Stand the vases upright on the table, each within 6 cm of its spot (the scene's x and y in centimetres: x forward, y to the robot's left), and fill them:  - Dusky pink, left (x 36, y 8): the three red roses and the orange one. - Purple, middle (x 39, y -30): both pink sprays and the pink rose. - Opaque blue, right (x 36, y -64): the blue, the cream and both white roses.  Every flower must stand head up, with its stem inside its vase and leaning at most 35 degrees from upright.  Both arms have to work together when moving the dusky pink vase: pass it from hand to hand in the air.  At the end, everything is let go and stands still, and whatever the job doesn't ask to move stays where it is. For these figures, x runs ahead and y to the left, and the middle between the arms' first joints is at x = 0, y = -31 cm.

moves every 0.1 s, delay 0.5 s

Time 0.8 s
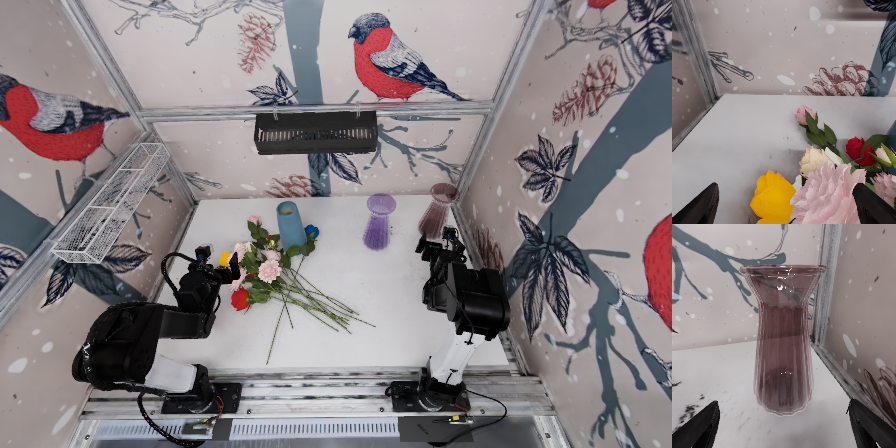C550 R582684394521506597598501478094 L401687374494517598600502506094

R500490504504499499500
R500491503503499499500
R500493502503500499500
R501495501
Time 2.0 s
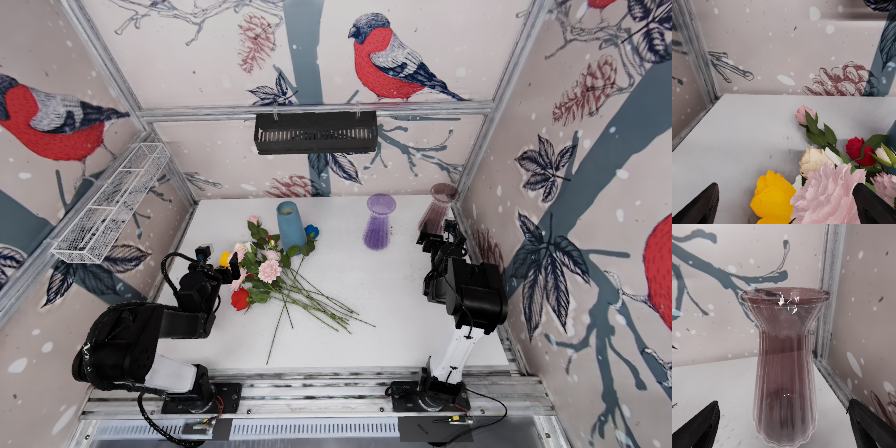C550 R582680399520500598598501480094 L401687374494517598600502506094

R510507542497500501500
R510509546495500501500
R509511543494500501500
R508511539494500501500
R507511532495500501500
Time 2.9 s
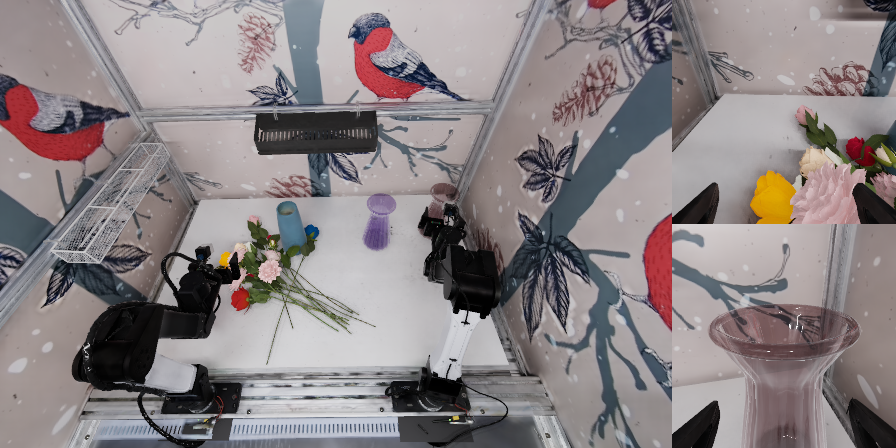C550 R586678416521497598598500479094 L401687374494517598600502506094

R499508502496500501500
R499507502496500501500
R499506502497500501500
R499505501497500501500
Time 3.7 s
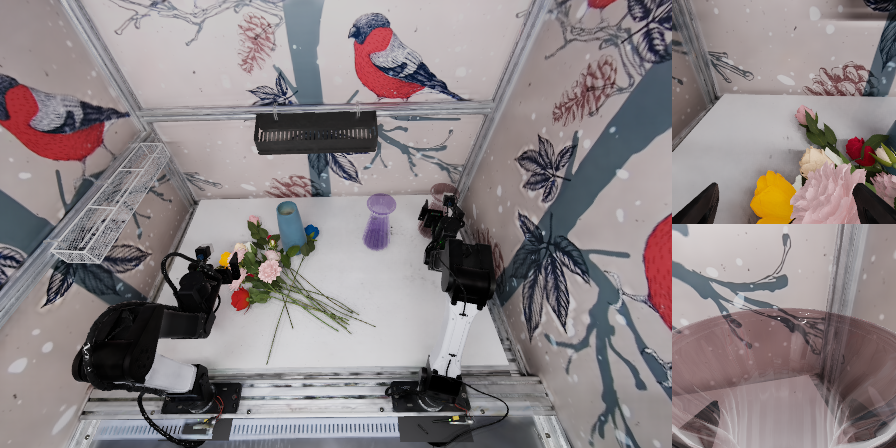C550 R588679425521498598598500479094 L401687374494517598600502506094

hold
hold
R500499500501500500460
R500498500501500500460
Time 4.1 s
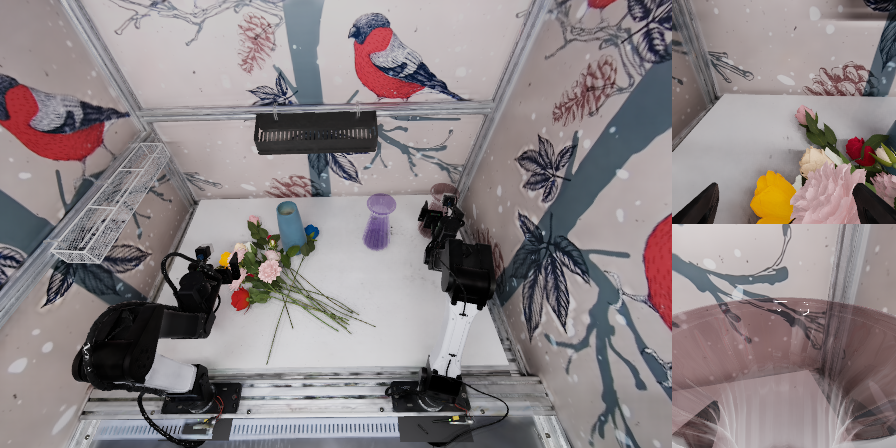C550 R588681425521501598598500479094 L401687374494517598600502506094

R501499500501500500478
R501499500500500500480
R500499500501500500480
R499499500500500500480
R500498500
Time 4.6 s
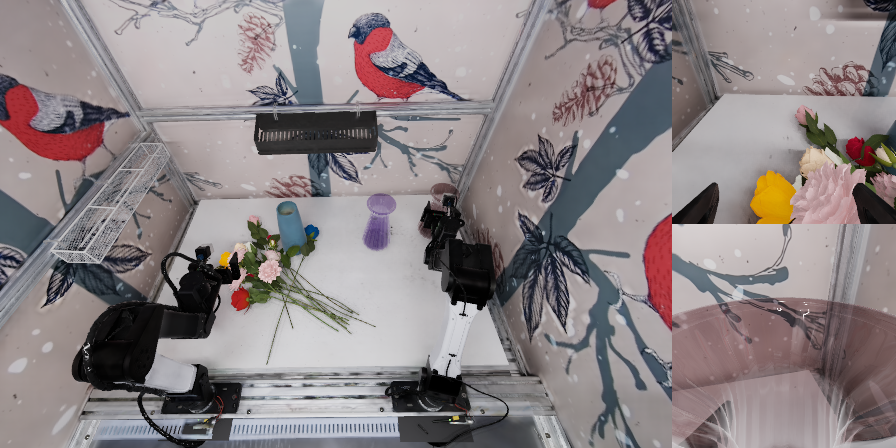C550 R588681425521501598598500479076 L401687374494517598600502506094

R501497500501500500490
R500486500505500499490
R500475500509500498490
R499463499513500497490
R500450499516500496490
R499433498517499496490
R498417498517499496490
R490402493516495495490
R483388488516491494490
R468386472518482492490
R453391458520475491490
R444412444518471491490 L501505499498500500500
R441436438515470492490 L501510498495501500500
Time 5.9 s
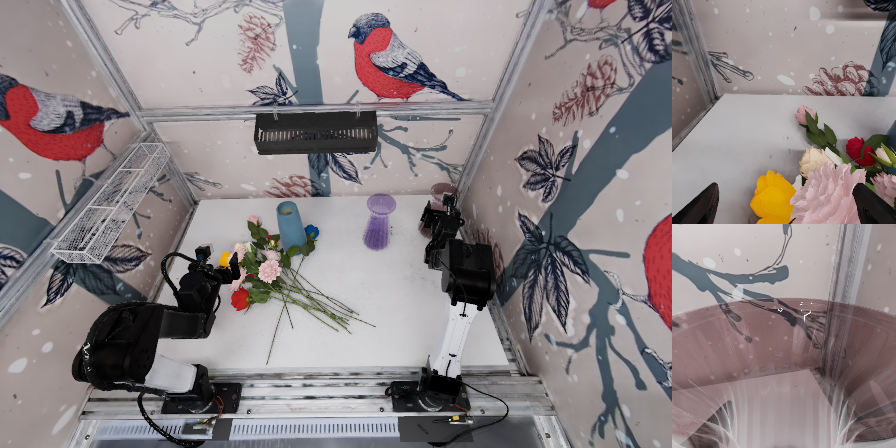C550 R588680425520504598598500480075 L401687374494517598600502506094

R443451437513470493490 L507503498492505500500
R444456436512471494490 L513493498490508499500
R443451437514472494490 L532469493494521499500
R442444438517473494490 L548450490498531498500
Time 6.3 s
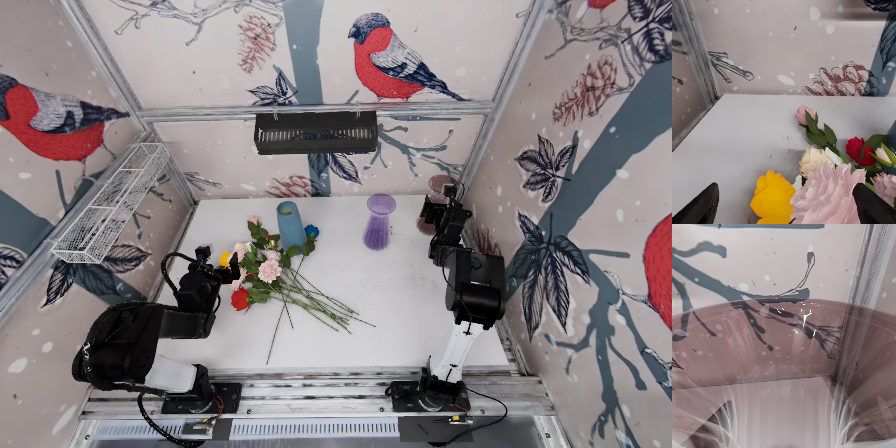C550 R580666418506505600600499494075 L401687374494517598600502506094

R437441443519473495490 L560453478499540498500
R433445447519472496490 L567464469498545499500
R425452452518469496490 L567477460497548500500
R424459455516468497490 L566480455497548499500
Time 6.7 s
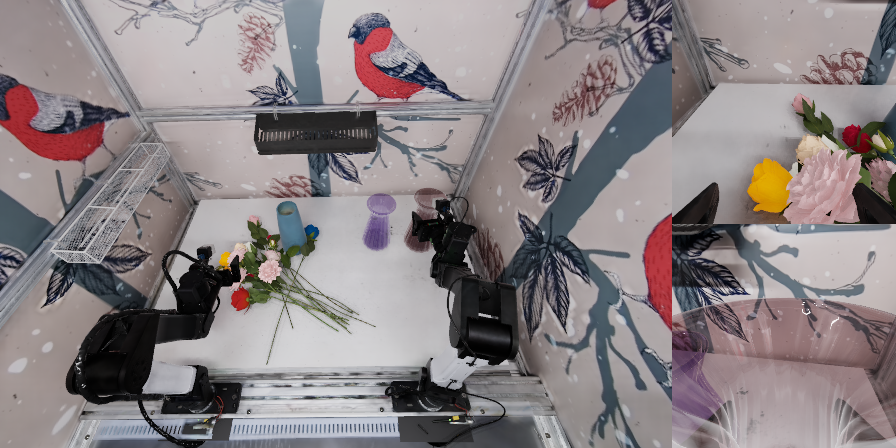C550 R564666400480510597598501520075 L402687373497523597600501502094

R425464457515468498490 L561471453499549499500
R426466457515469499490 L557461452502548498500
R427468456515469500490 L552452452504548497500
R429469455514469501490 L548451451505547496500
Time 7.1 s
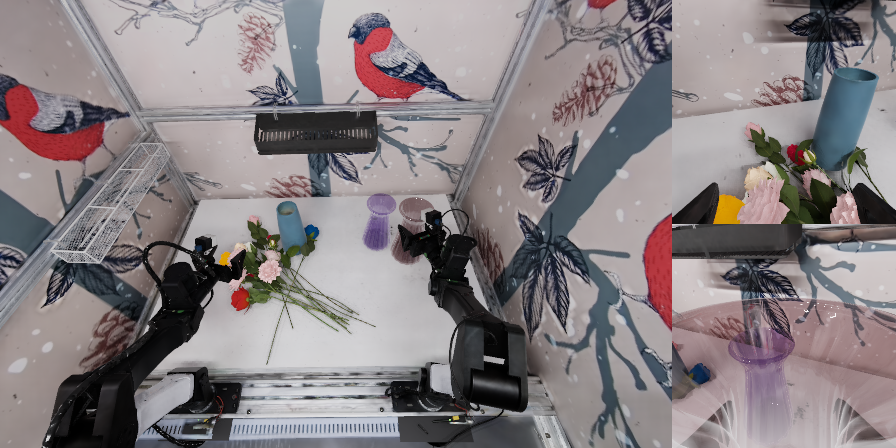C550 R548659384458506590591500542075 L417670368531518593595499469094

R431469453513469502490 L545453451505546495500
R434470453512469503490 L542456452505544494500
R435470453510469504490 L546464459504538495500
R436471454509469504490 L549469466504531495500
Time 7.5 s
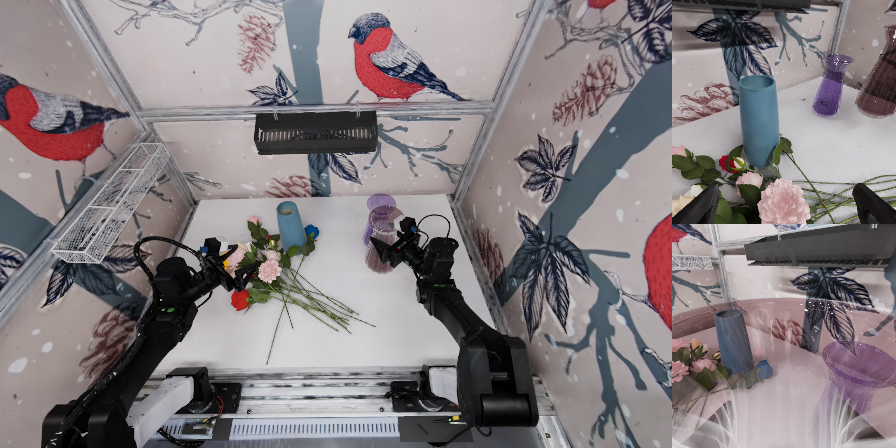C550 R524657374432505573573500568075 L434661357568517571573497432094

R440469457507471505490 L545479477503521496500
R443466459506473506490 L537485489503511497500
R455465466507479507490 L521489496502505498500
R464466472507483507490 L509490499
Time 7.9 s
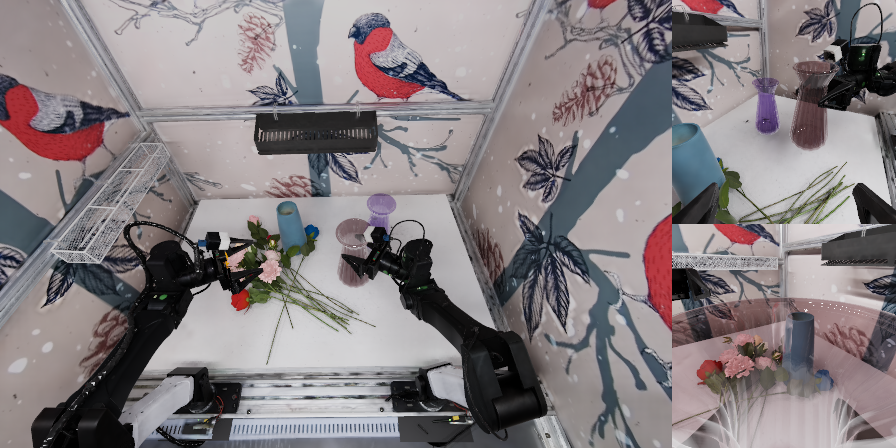C550 R502657360412505548548501588075 L447647347591510540540499408094

R480467483508489507490 L502489501
R489466491509493508490 L501489501503500499500
R496466495510496508490 L500490501
R497465496510497508490 L500490501
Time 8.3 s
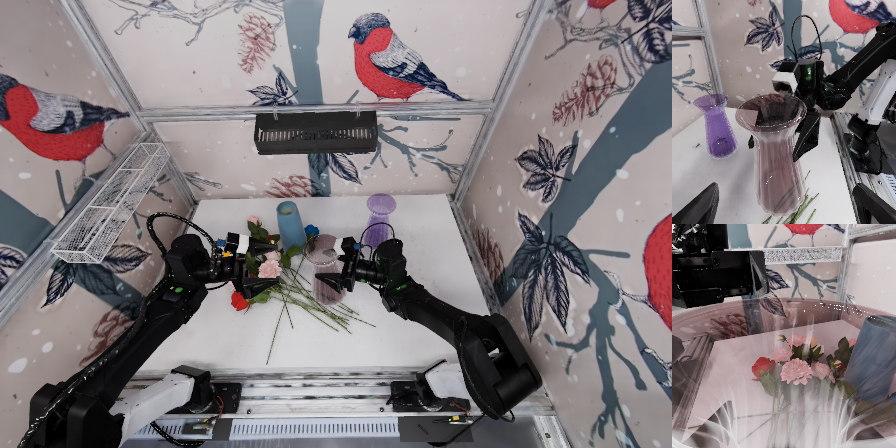C550 R482659348403508521521506597075 L461644339598507517517498401094

R497465496511497508490 L500490501
R497465496511497508490 L500491500
R497467495511497508490 L500494500
R498472495509497507490 L500498499
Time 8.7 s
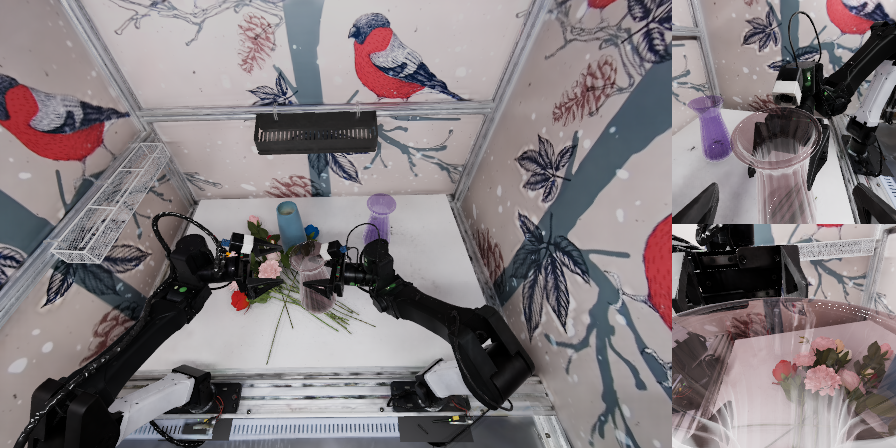C550 R476659343401509512513509599075 L463643339599506516516498401094

R500479495508498506490
R501484497506499504490
R502488498505500503490
R501493500503501502490
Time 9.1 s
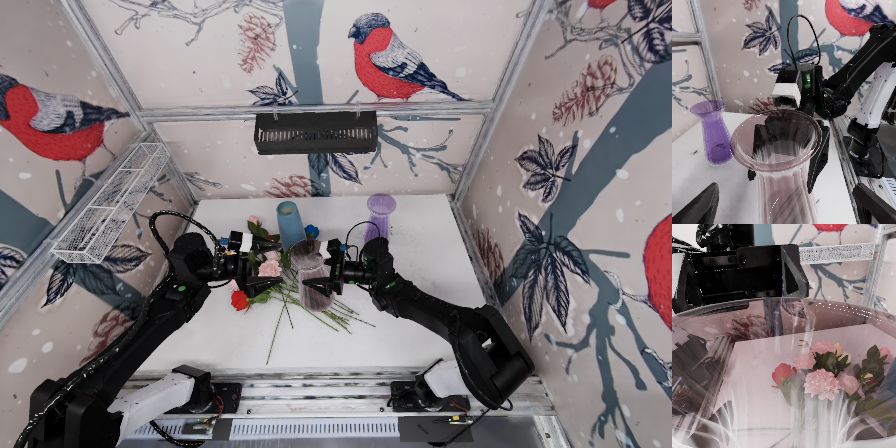C550 R475657343401507511512508599075 L463641339599505516516500401094

R501497501
R500501502
R500503502
R500504502
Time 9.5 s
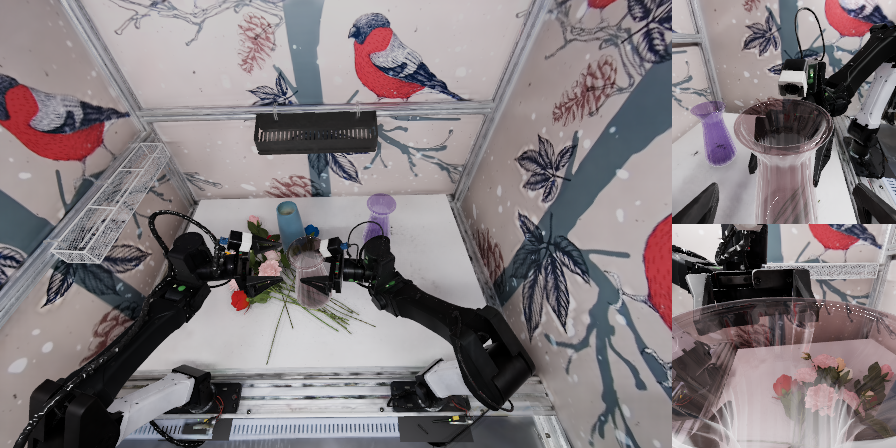C550 R475652342400502509509502600075 L463641339599505516516500401094

R500503502 L507499503501507500500
R500503501 L514498507502515500500
R500503501 L526498511502513500500
R500504501 L534501509501508500500
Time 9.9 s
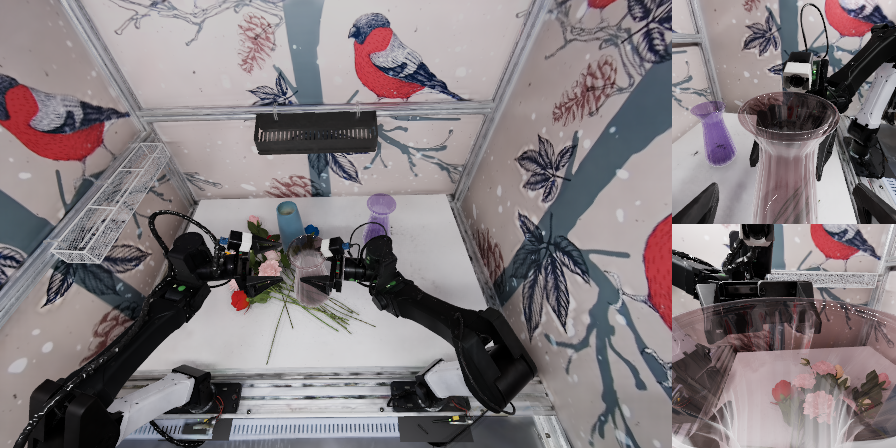C550 R475650342400499508508500600075 L463641339599505516516500401094

R500503501 L537501500502504499500
R500503501 L535499501
R500503501 L530500504501498499500
R500503500 L527502505500498500500
R500503500 L517501506
